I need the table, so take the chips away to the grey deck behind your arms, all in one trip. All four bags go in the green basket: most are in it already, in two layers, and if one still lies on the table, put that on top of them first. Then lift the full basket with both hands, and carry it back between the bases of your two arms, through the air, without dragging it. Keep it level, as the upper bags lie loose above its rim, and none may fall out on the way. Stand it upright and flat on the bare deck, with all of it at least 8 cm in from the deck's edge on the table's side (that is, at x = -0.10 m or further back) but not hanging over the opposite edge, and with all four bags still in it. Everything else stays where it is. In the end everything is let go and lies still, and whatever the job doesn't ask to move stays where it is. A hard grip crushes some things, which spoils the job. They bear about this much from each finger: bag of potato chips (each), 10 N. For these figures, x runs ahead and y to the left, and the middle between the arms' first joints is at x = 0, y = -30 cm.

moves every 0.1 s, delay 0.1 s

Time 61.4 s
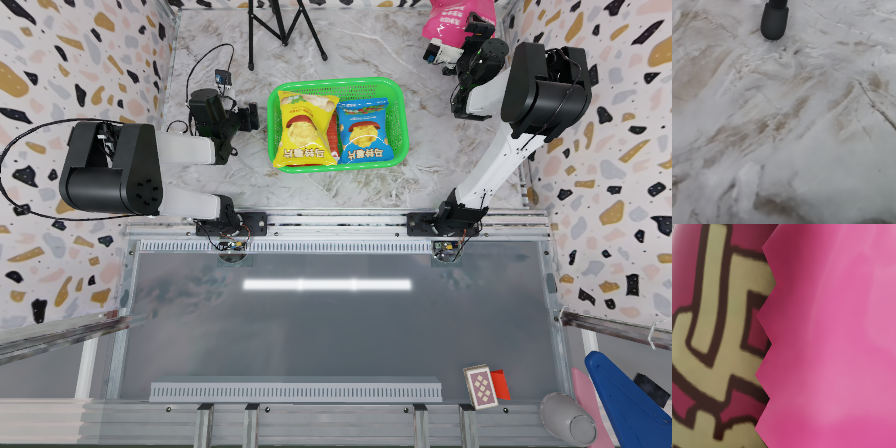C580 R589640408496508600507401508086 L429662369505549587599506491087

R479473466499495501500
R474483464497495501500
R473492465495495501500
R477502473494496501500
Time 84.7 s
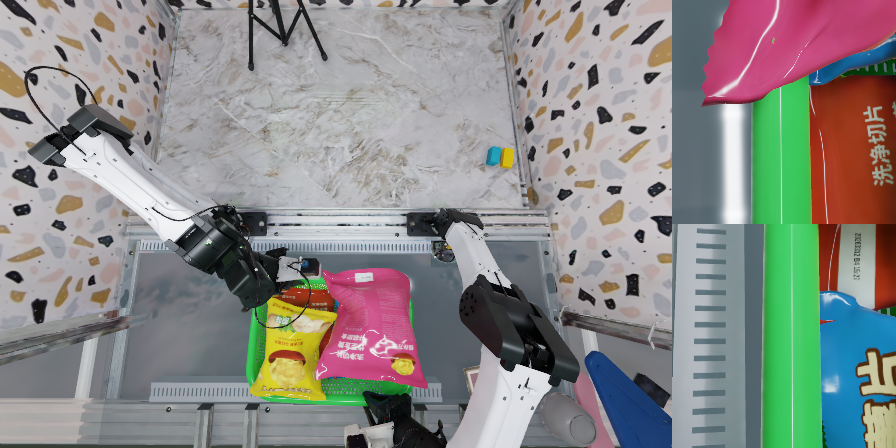C580 R515653176437577514503485599018 L480654239559578477497473404018

R512515523515497496490 L510506511506494496490
R512514523515497495490 L510506512506494496490
R511513522514498495490 L509506511506495497490
R509511521514498495490 L508506511506495497490
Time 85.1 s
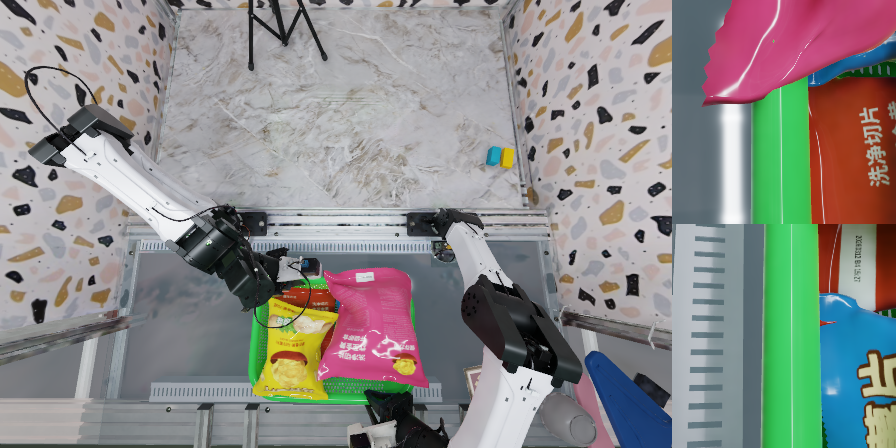C580 R516654176436576514503484599018 L481654238560577477497473404018

R509511522514498495490 L508505511506495497490
R508510520513498495490 L508504511505495496490
R508510520512498495490 L507504511505495496490
R507509519512498495490 L506504510505496497490
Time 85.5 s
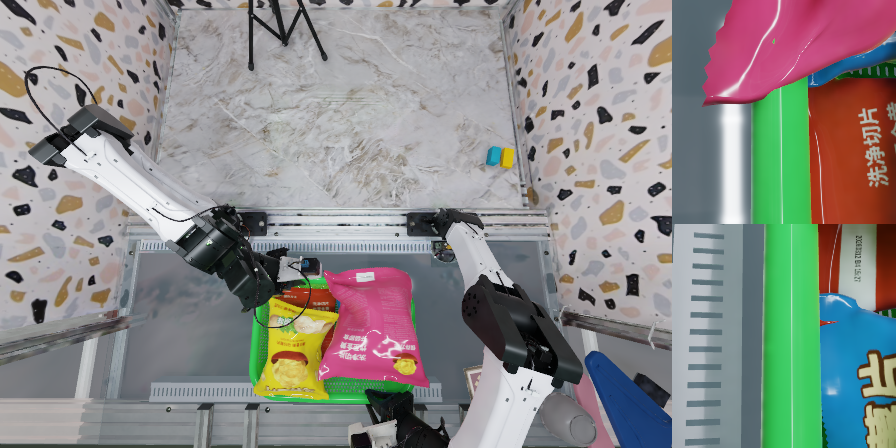C580 R517655176436576514502483599018 L481654239560576477498473404017

R506508519512499495490 L506504510505496497490
R505506518511499495490 L505505510505497498490
R504506518511499495490 L505505509505497498490
R504506518511499495490 L504505509505497498490
R504506518510499495490 L504505509505497498490
R504506517510499495490 L504505509505497498490
R504506517510499495490 L505505509505497498490
R504505518510499496490 L504505509505497498490
R504505518511499496490 L504505509505497498490
R504505518511499496490 L504505509505497498490
R504505518510499495490 L505505510505497498490
R502504509506499495490 L502503505503497498490
R500502501501499495490 L500501499501497498490
R499502502502499496531 L500501500501497498531
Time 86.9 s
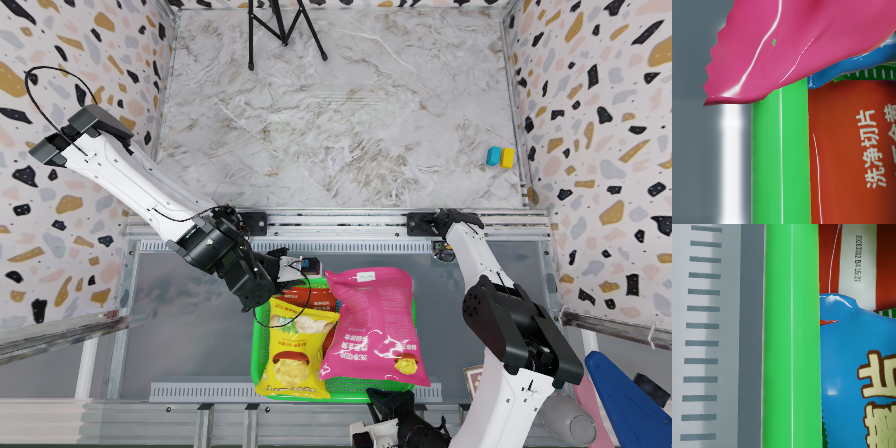C580 R518655176436576515502482598018 L482654239561576477498473404017

R500502502502499496531 L501502501502497498531
R499502502502499496525 L503501502502497498525
R500498500503497499500 L507494505501495496500
R501497499504495501500 L509491505500495495500
